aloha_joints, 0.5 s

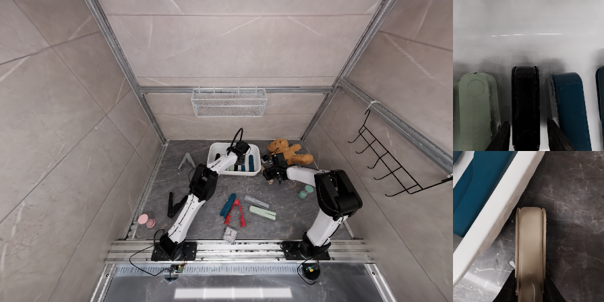R joints 13 107 58 -12 -5 -9, 409 -199 24, 45 20 -87, 39 -92 -1, 26. L joints -35 147 127 -44 -14 -26, 508 -11 34, 48 -5 -88, -11 -99 -1, 36. Camera -47 65 801, 64 0 -76, -1 -100 0
[-0.615, 2.574, 2.221, -0.772, -0.242, -0.446, 0.40, 0.233, 1.872, 1.010, -0.203, -0.093, -0.160, 0.28]

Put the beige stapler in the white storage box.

[-0.645, 2.420, 2.201, -0.918, -0.262, -0.487, 0.39, 0.156, 1.758, 1.102, -0.426, -0.141, -0.274, 0.00]
